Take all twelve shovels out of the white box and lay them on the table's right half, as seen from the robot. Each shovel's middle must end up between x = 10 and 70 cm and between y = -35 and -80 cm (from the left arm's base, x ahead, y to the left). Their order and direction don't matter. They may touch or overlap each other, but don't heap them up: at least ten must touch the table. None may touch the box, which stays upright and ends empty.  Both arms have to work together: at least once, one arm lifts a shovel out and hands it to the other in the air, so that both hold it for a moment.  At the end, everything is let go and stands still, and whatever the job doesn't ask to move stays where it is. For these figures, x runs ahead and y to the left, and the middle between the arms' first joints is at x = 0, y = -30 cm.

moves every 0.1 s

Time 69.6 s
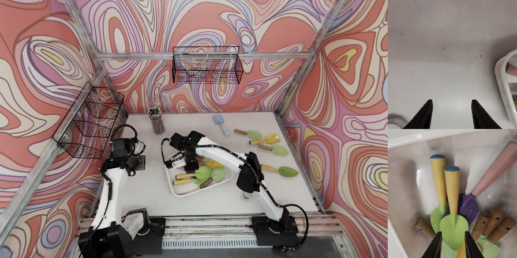C552 R491698340492600498479500598030 L429687345497588548600501505050

R489516499
R489515499
R489515499
R489515499
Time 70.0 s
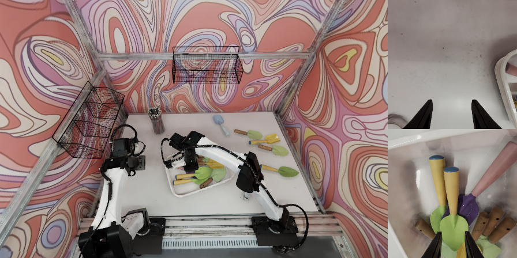C552 R490698340492600498480500598030 L429687345497588548600501505050

R491515499
R492510500
R494504501
R497500501
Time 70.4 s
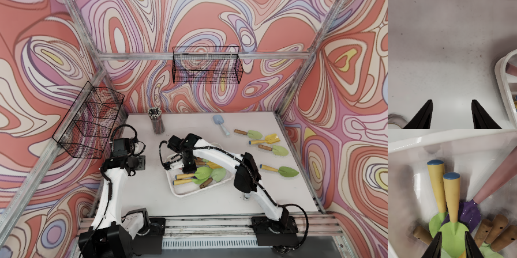C552 R488702340492600498480501598030 L429687345497588548600501505050

hold
hold
hold
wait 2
R502509500
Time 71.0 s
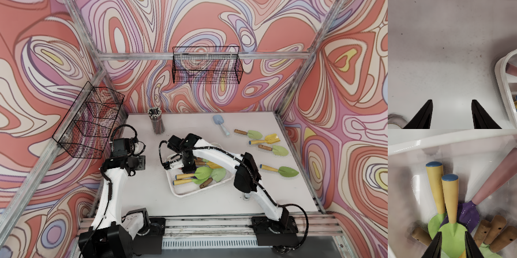C552 R488702340491600498480500598030 L429687345497588548600501505050

R503517500500498500500
R503526500
R501525502501497501500
R496518504502497503500
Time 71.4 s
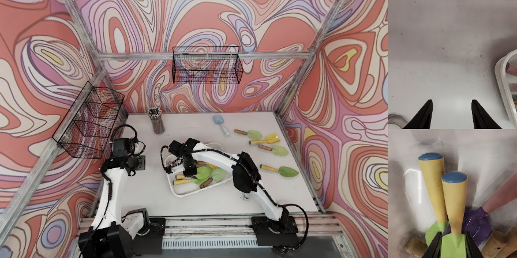C552 R490711339495600496479503598030 L429687345497588548600501505050

R494515504502497504500
R495513504502498503500
R497513502501498502500
R498511501
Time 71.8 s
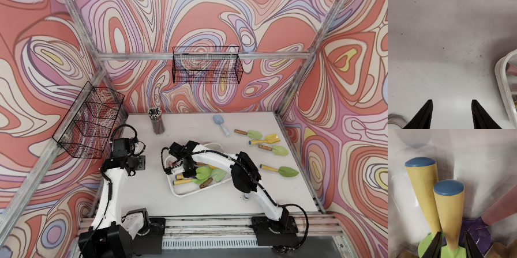C552 R488715340492600498479501598030 L429687345497588548600501505050

R499511500
R500508500
R501506499
R502505499
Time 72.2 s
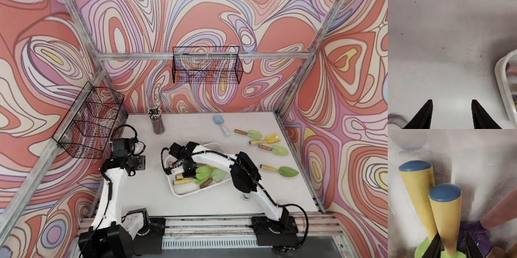C552 R487716340491600499479500598030 L429687345497588548600501505050

R503505498
R503506498
R503506498
R503504498
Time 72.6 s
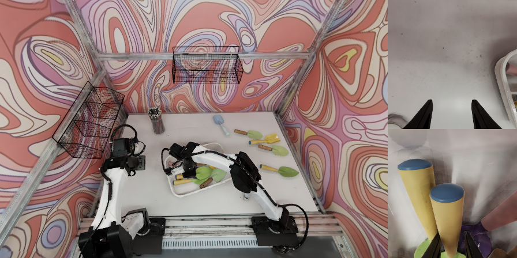C552 R488717340491600498478500598030 L429687345497588548600501505050

R502503499
R501502499
hold
hold
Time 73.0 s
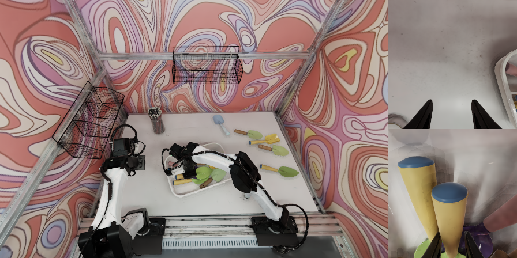C552 R488717340492600498477500597030 L429687345497588548600501505050

R500501500500500500470
R500501500500500500470
R500501500500501500480
R500501500500501500481
R500501500500500500481
R501492500
R502483499
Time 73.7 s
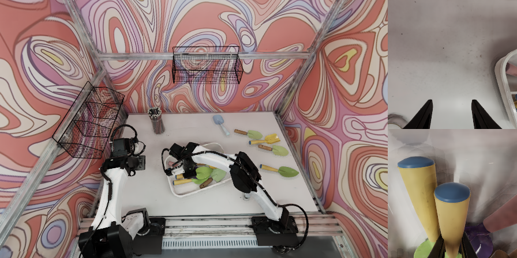C552 R488717340492600498477500597021 L429687345497588548600501505050

R506466501
R510450503500501500490
R524436515501505501490
R539429524501509501490
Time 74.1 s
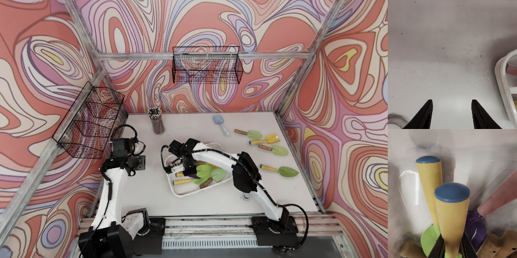C552 R490710341493600497478501598021 L429687345497588548600501505050

R562439539501513500490
R574448550501516501490
R579462553502516501490
R579475551501515499490
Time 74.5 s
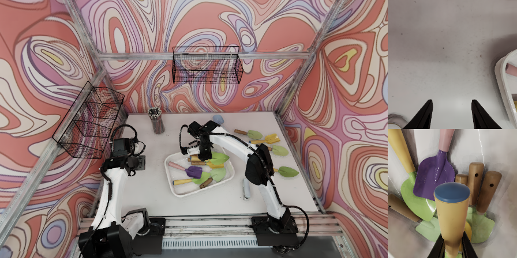C552 R512699358493600498497502600021 L429687345497588548600501505050

R576484548501513499490
R573485548502512499490
R574485548502512499490
R574485550503513499490
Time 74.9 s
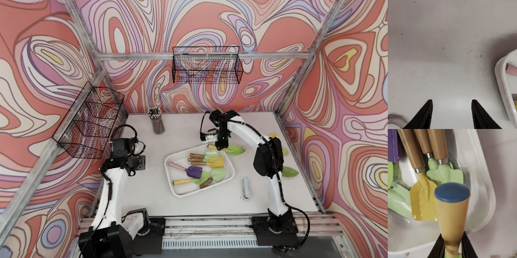C552 R536699375494600498515503599021 L429687345497588548600501505050

R569496549503513498490
R564513546502512498490
R549534532499510497490
R534545524500509497490
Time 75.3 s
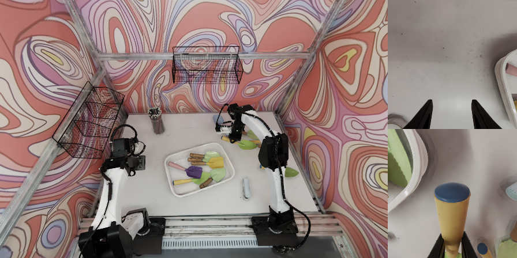C552 R556706388495600498530503595021 L429687345497588548600501505050

R518543516502506498490
R508539511503504498490
R503526511505503499490
R503517512506503499490
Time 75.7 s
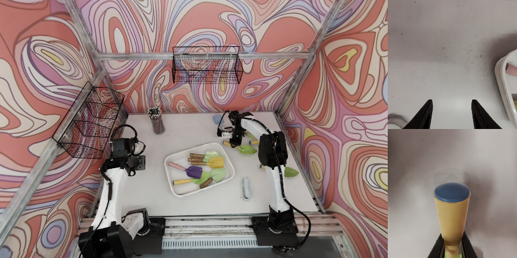C552 R559719389496600497533504594021 L429687345497588548600501505050

R503507511505503499490
R503501509504502499490
R504497506503502499490
R504497504502502498490
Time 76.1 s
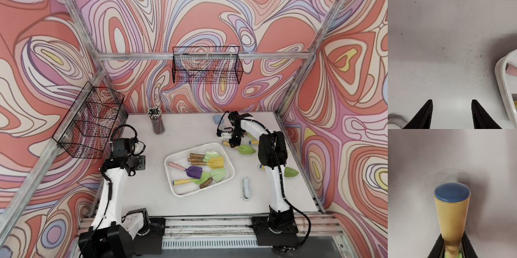C552 R559721391495600500533502594021 L429687345497588548600501505050

R505497502501502498490
R505496502
R504496502
R502496501
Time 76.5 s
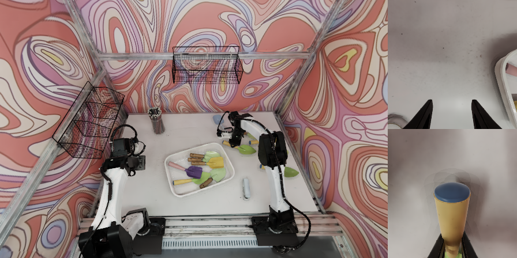C552 R559721391496600501534501594021 L429687345497588548600501505050

R501496501
R501496501
R500497500
R500497501
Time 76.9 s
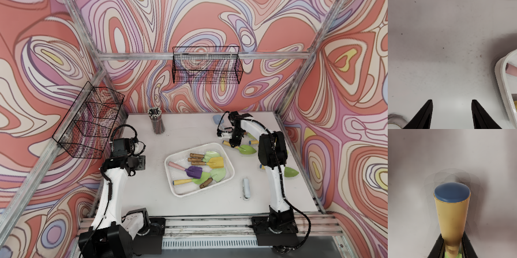C552 R560721391497600500534501594021 L429687345497588548600501505050

R499497501
R499497501
R500498501
hold
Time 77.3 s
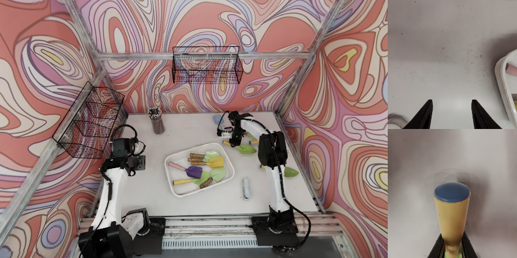C552 R560721391497600501534500594021 L429687345497588548600501505050

hold
R500498500500500500514
R500498500501500500512
R500489500501500501510
R500480499
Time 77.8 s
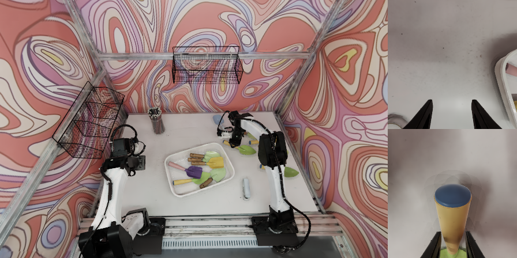C552 R560720391497600500534501594032 L429687345497588548600501505050

R499458497
R498439496502500503500
R483426486502500505500
R469420474502500506500
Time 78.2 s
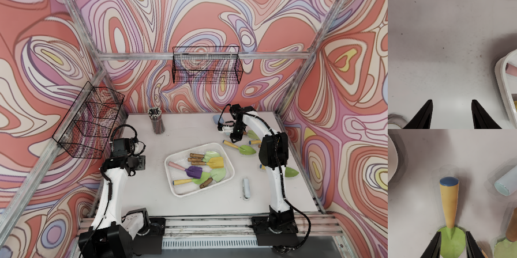C552 R559705392496600504535498594032 L429687345497588548600501505050

R447441460501500508500
R427464450500499509500
R417490446498500509500
R416505450498502509500
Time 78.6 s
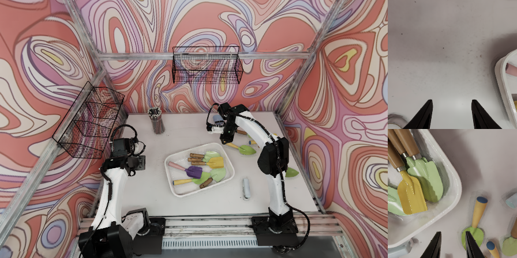C552 R537693377491600504531499595032 L429687345497588548600501505050

R417511458501504510500
R418509463503505511500
R416504466505505512500
R414501467505505513500
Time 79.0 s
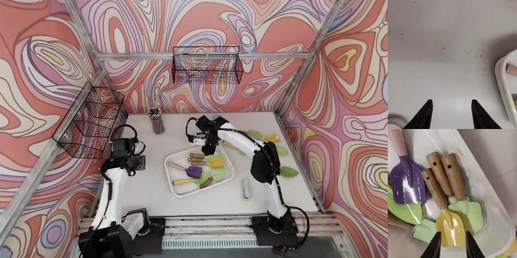C552 R512698363486599505531500595032 L429687345497588548600501505050

R419504468504505513500
R424509471503505511500
R435514479502505510500
R444517484502505508500
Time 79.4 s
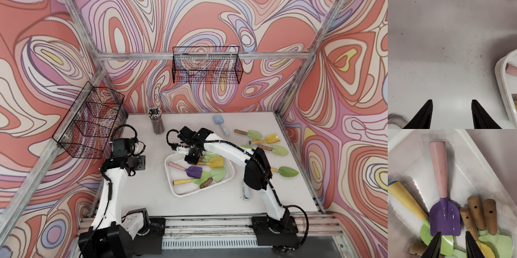C552 R491700352478597508532499595032 L429687345497588548600501505050

R459515490502505506500
R468511496502504505500
R478507501502503504500
R485505504502502504500
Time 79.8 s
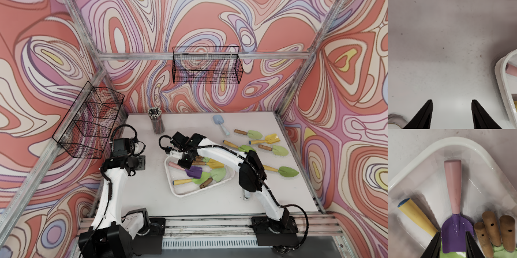C552 R483702349476597509534500594032 L429687345497588548600501505050

R490504504502501503500
R491505504502501502500
R492505503
R492505503
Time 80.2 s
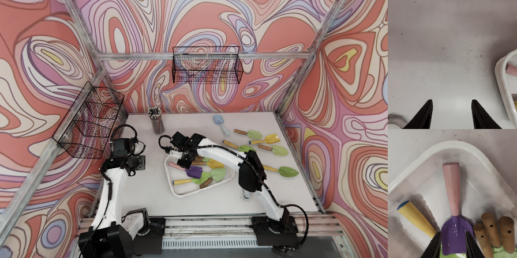C552 R483702350475596510536500593032 L429687345497588548600501505050

R493504502
R494504501
R496502500
R498501500
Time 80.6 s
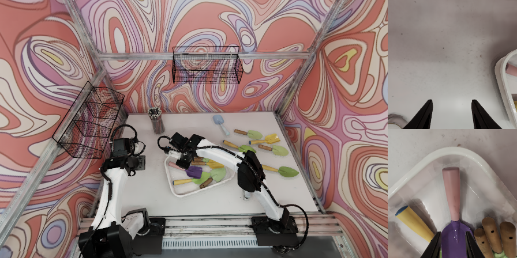C552 R481704350474596511536499593032 L429687345497588548600501505050

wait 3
R498508502500497500500
R495517504500495500500
R492528505500494500500
R491535505500492500500
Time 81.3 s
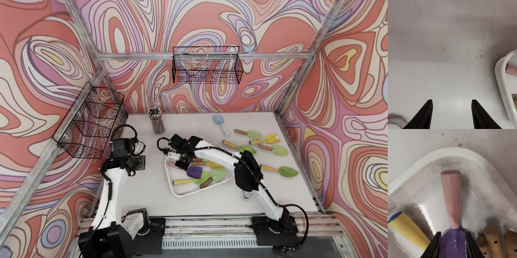C552 R479709351474596511533499594032 L429687345497588548600501505050

R491532504499494501500
R492529502499495501500
R495523500499497501500
R497519499498497501500
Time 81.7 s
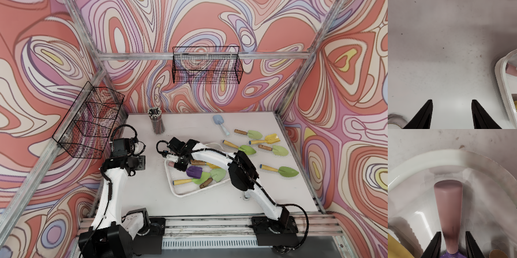C552 R476716353473596511531498595032 L429687345497588548600501505050

R500513497498497500500
R501510496498497500500
R503508496497497499500
R503508495497498499500
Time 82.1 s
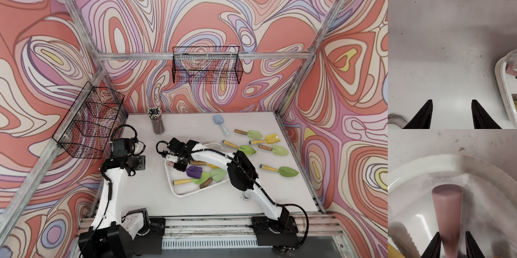C552 R475717353472595511531497595032 L429687345497588548600501505050

R504508495497498499500
R504507495497498499500
R504506495498498499500
R504505497
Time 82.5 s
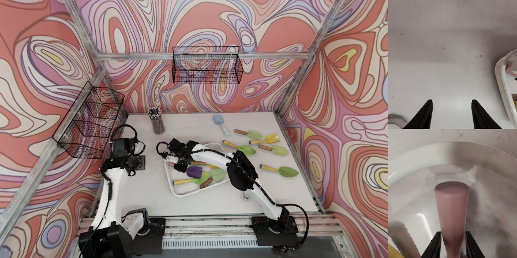C552 R476719352473596509529499596032 L429687345497588548600501505050

R502502499
hold
R500498501
R500498501
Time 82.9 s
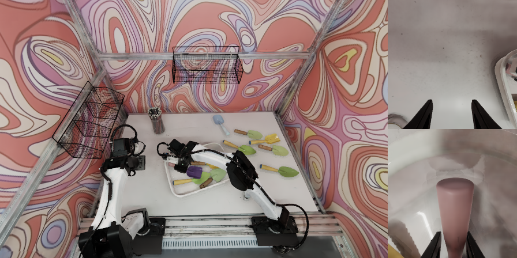C552 R476720352473596508528499596032 L429687345497588548600501505050

R500498501
R500498501
R500498501
R500498500
R500498500
R500498500
R500498501
R500498501500500500469
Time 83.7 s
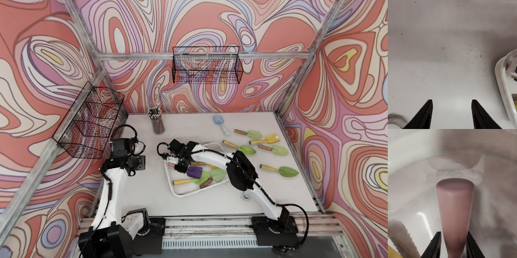C552 R476720352473596509528499596026 L429687345497588548600501505050

R500498500500500500469
R500498500500500500481
R499498500500500500481
R500498500500500500481
R501489500
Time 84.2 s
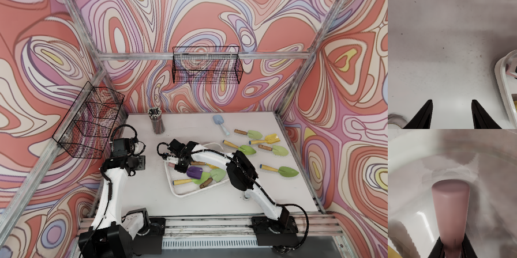C552 R476720352473596508528499596020 L429687345497588548600501505050

R502480500
R507464503
R510449506
R527441518503499500490
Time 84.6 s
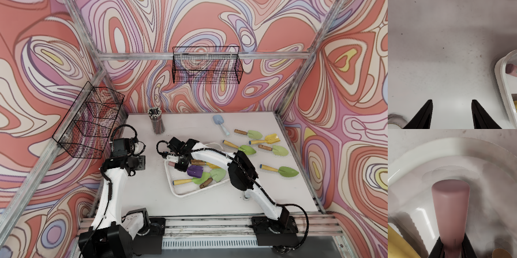C552 R478714352475597507528500596020 L429687345497588548600501505050

R543435531504499499490
R561445546506498498490
R570459555507498496490
R575476556507496494490
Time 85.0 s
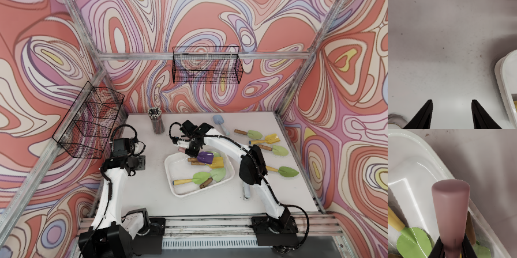C552 R495700368476596513529495595020 L429687345497588548600501505050

R575488553507495492490
R574494551507493491490
R574493551507493492490
R573490553508493492490
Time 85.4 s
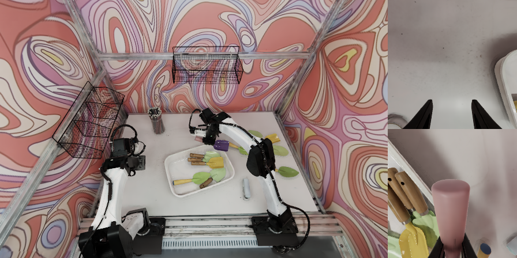C552 R519700385482597516527489596020 L429687345497588548600501505050

R572489556508493492490
R567499556509493492490
R563519552506493491490
R550546536503493490490
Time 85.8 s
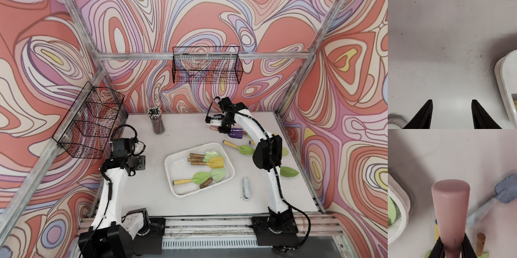C552 R541697403486596525524479595020 L429687345497588548600501505050

R535559528503493491490
R518557518503494494490
R507550514504495496490
R501538512505497497490
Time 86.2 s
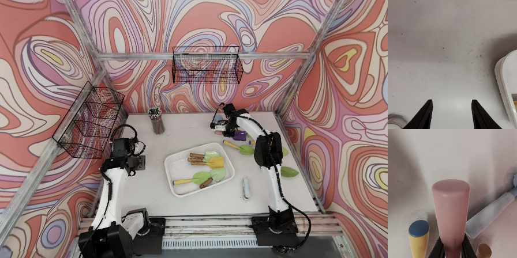C552 R548713406489597523519479596020 L429687345497588548600501505050

R501530510504499498490
R500520509504499498490
R501514507503500498490
R502512504
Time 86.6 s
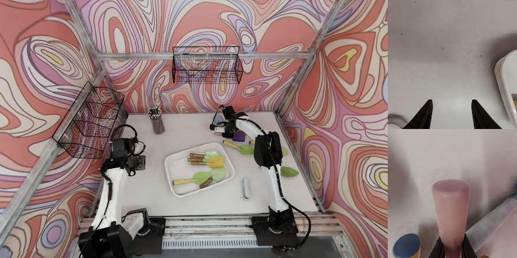C552 R547717408489596527518475595020 L429687345497588548600501505050

R503511502
R503510501
R503511500
R503510499
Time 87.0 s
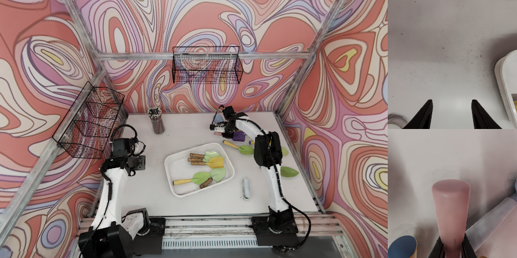C552 R548718409490595528518474595020 L429687345497588548600501505050

R502509498
R501505499
hold
hold
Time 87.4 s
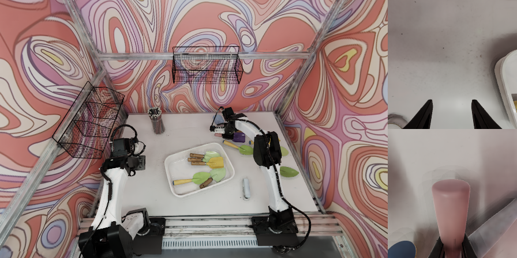C552 R548720409491596527518475595020 L429687345497588548600501505050

R499498501
R499498500
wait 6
R499498500500500501521
R499498500500500501521
R500488500500500500518
R500478499
